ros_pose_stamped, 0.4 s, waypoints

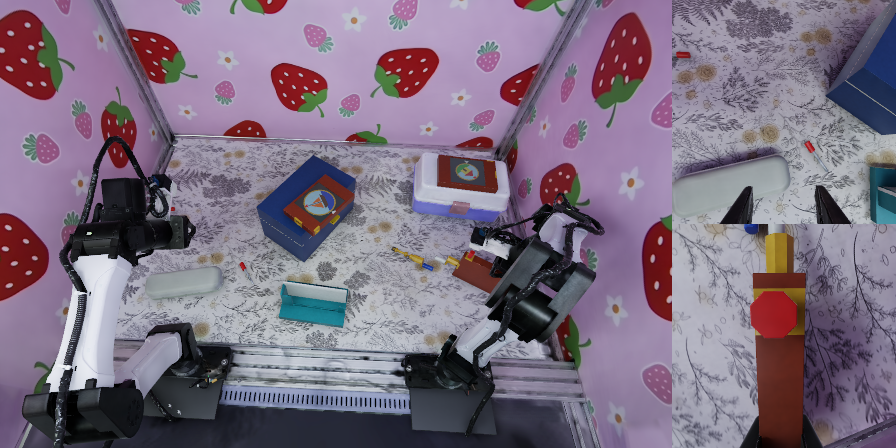R 231 -431 99, 12 21 -97, 88 -47 0, 20. L 227 305 233, 60 -11 -80, -1 -99 13, 37. Camera -194 -42 911, 56 1 -83, 4 -100 1
right_pose: {position: {x: 0.2306, y: -0.4307, z: 0.0992}, orientation: {x: -0.852, y: -0.509, z: -0.106, w: 0.062}}
right_gripper: {position: 0.0200}
left_pose: {position: {x: 0.2271, y: 0.3048, z: 0.2325}, orientation: {x: 0.947, y: 0.016, z: 0.313, w: 0.061}}
left_gripper: {position: 0.0374}

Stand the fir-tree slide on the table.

right_pose: {position: {x: 0.2301, y: -0.4306, z: 0.0972}, orientation: {x: -0.852, y: -0.508, z: -0.105, w: 0.069}}
right_gripper: {position: 0.0424}
left_pose: {position: {x: 0.2273, y: 0.3049, z: 0.2326}, orientation: {x: 0.947, y: 0.016, z: 0.314, w: 0.061}}
left_gripper: {position: 0.0380}
